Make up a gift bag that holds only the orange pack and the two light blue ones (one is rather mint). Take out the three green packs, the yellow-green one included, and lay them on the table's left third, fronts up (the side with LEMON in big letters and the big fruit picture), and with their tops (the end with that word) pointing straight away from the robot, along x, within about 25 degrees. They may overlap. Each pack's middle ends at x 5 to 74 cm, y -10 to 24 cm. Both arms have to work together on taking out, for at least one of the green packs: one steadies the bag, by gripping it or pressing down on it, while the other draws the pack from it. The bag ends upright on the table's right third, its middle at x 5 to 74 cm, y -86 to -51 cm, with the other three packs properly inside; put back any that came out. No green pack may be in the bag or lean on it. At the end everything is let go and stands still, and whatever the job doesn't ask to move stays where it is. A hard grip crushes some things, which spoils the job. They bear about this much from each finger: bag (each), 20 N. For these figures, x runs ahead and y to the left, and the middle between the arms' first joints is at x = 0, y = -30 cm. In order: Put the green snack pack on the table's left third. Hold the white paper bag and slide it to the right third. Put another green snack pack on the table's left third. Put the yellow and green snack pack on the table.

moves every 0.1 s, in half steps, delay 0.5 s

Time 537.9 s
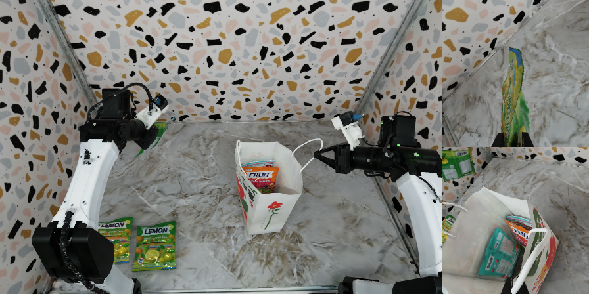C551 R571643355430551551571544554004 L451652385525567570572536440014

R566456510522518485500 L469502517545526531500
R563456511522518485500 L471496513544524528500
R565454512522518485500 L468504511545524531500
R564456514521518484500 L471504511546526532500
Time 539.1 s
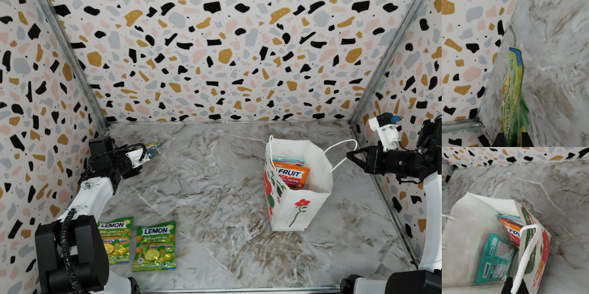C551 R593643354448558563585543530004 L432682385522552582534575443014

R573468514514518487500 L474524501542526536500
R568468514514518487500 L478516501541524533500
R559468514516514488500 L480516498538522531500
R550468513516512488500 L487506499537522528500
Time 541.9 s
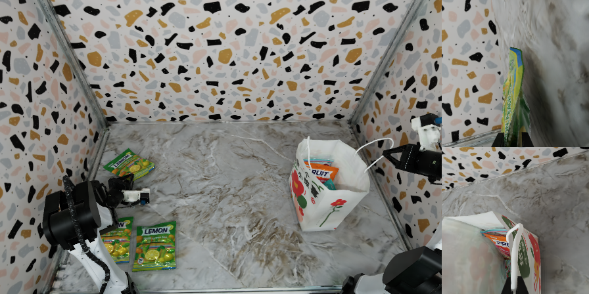C551 R617642356468560573591541507004 L421710381528530591489596472014

R492498498
R492498498
R492498498
R492498498
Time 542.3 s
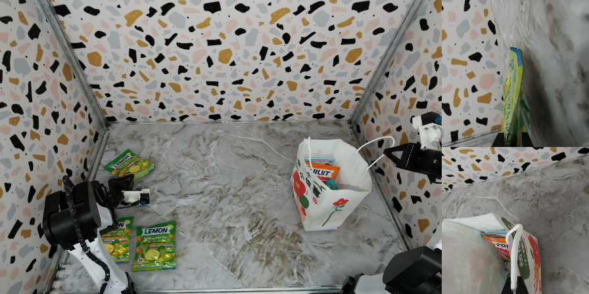C551 R617642356468559574591540507004 L421710381528530591489595472014

R493498496
R495500497
R497502498
R496504500
R496504500
R496504500
R497504498498500503536 L516486516496514495500
R498504499498500503536 L533472531492528491500
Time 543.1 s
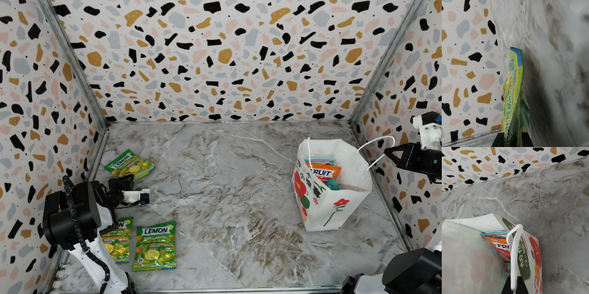C551 R617641356469559575592539508004 L421710381528530591489595472014

R503500490496500502520 L549460542490540485500
R507498483 L560450544490548481500
R514488469495502501500 L575458534488554477500
R518478457493502500500 L581468524486556473500
R518472448493500500500 L582486515483556469500
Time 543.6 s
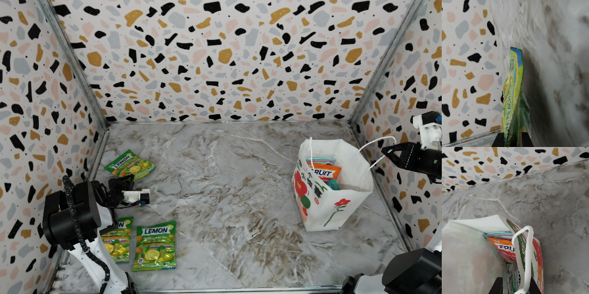C551 R616640356467557575591540509039 L421711382532531590490595470014

R516480449489498503500 L578502506480554467500
R509502461487498506500 L563508495482542471500
R504514470483496509500 L558506492486540473500
R501516475484496507500 L552502493488538472500
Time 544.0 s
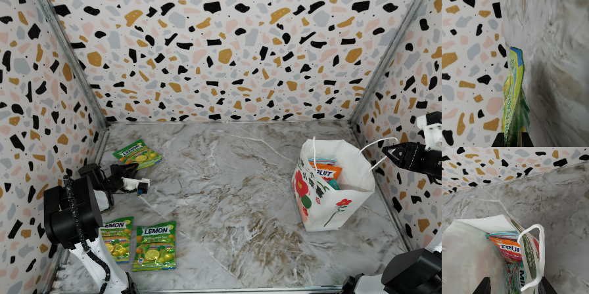C551 R618637353469556577592539509039 L427702391552529581490595472014

R505510480487498506500 L549498499492536474500
R506512482487500506500 L542496495491530479500
R503516488487500506500 L541494489491528479500
R503518490487500506500 L537492492493526480500
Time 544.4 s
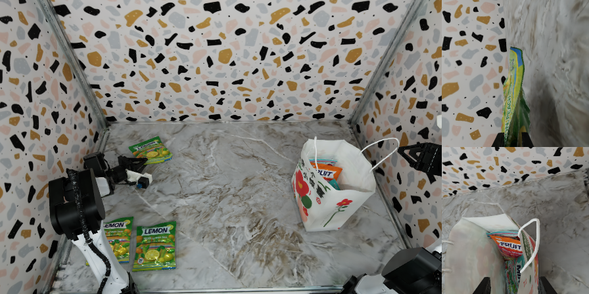C551 R620631347469555578592538510039 L435704394569527567494594467014

R504518493487502506500 L537494492492526477500
R506518494488502505500 L537496492492526477500
R507518495488502505500 L537496492491526476500
R507516495491502504500 L531492490493522480500
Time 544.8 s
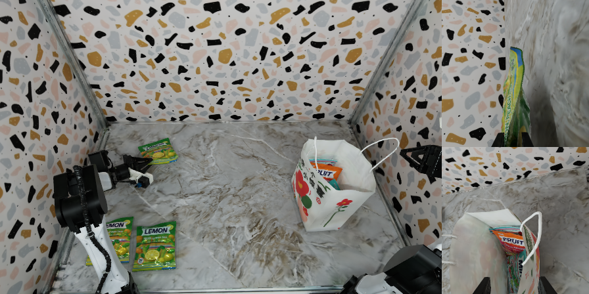C551 R620630345468555577592538511039 L438706395578523558497594466014

R506512494492502502500 L526488487494518483500
R503508495494502499500 L522486485492514486500
R502504497 L519484488494512487500
R503504499 L518486489493512489500
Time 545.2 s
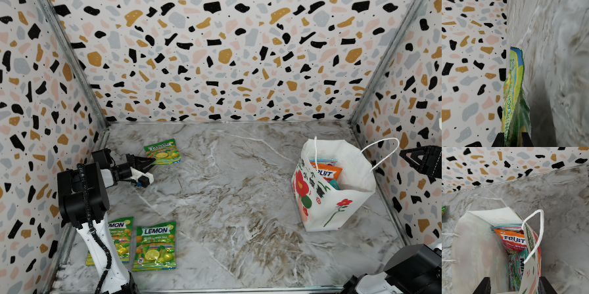C551 R620631345467556576591539511039 L441707396584519551500594466014

L518486489494510490500
L515488490494510490500
L512494491495506493500
L506498494496504495500
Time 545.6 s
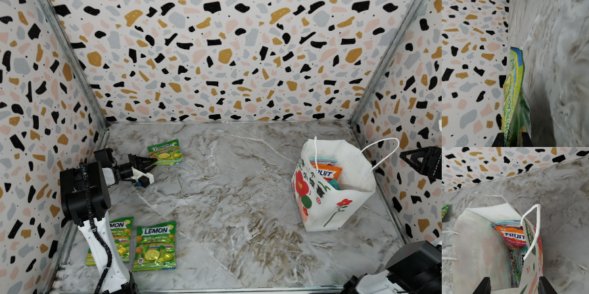C551 R621632345466558574591541509039 L442708396586517548501594465014

hold
hold
hold
hold
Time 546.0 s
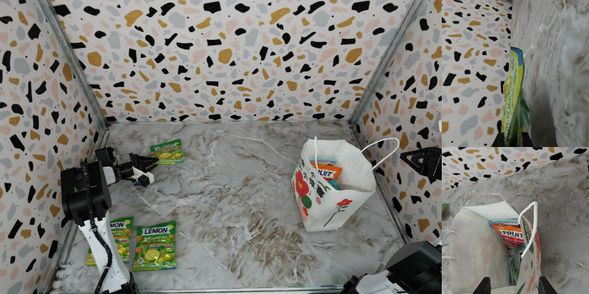C551 R621633344468559574591540508039 L444706395588514544504593464014

hold
L497500501501498503534
L497500501501498503534
L487504490501494503519
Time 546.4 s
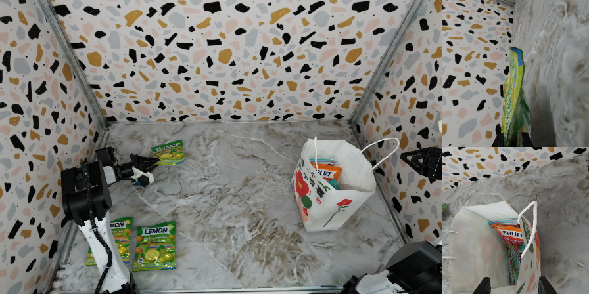C551 R621633344468559574591540508039 L445706395589513544505593462014

L478506478499492502500
L466506459499486502500
L452500447499482502500
L451466441502480504500
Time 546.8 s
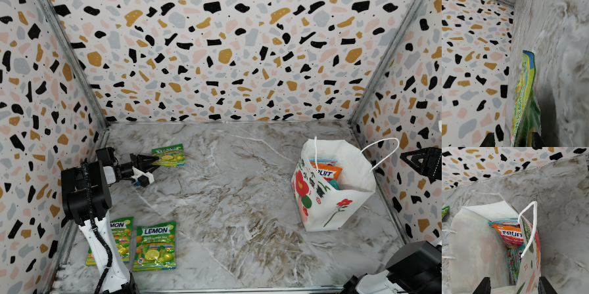C551 R621633344468559574591540508039 L445706395589513543505593463046

L459436444506480506500
L478400450506482506500
L489384455502482504500
L494418471499486502500
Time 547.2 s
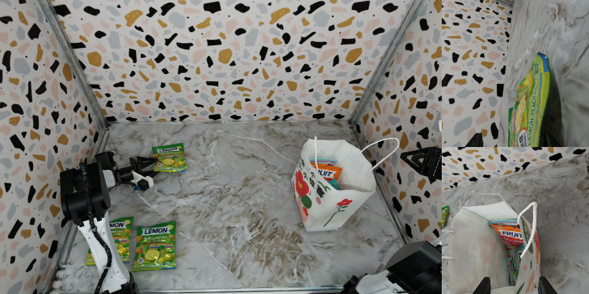C551 R621633344468559574591540508039 L443709391588513545506592461047

L492460486493488500500
L490502497489490498500
L491518495486490496500
L491518495487490499500
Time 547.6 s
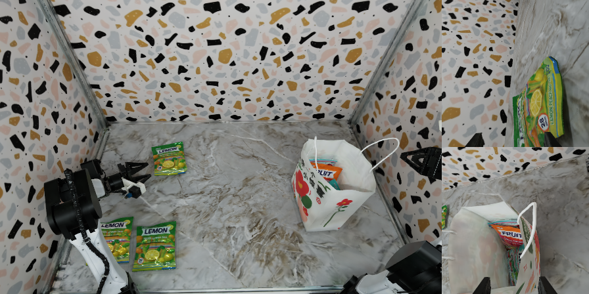C551 R621633345468559574591540508039 L438696381584512553508594466047

L491518495488490500500
L489512498492492502500
L493508500495494501500
L495504501496496502500
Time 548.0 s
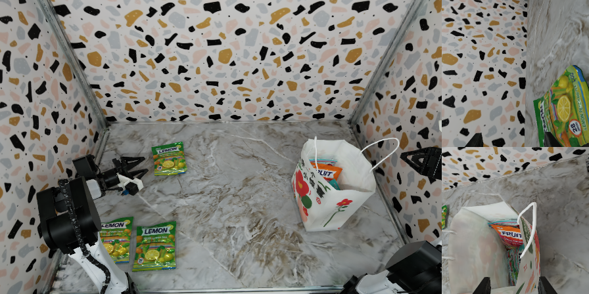C551 R621633345468559574591540508039 L438689380583511555509594468047

hold
hold
L500496500
L500494500
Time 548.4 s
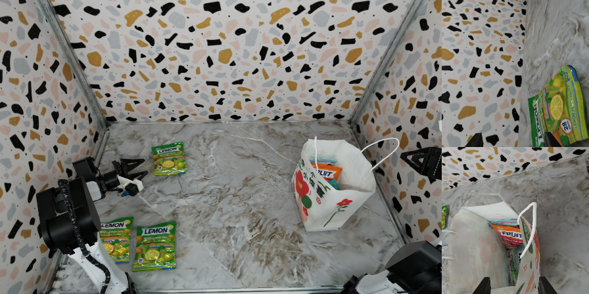C551 R621633345468559574591540508039 L437691379582513556510593464047

L500492500
L500492500
L499494502
hold
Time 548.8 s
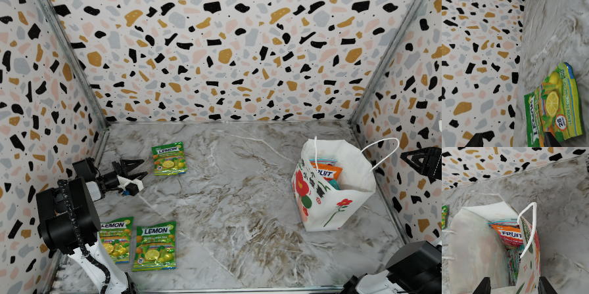C551 R621633345468559574591540508039 L437692379581514557511592462047

hold
hold
hold
hold
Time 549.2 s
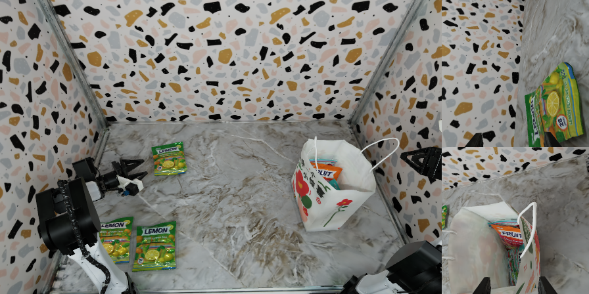C551 R621633345468559574591540508039 L437691379581514557510592463047

hold
hold
hold
hold
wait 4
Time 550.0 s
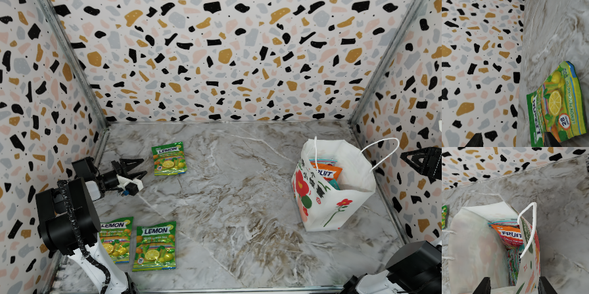C551 R621633345468559574591540508039 L437691379581514557509593464047

done
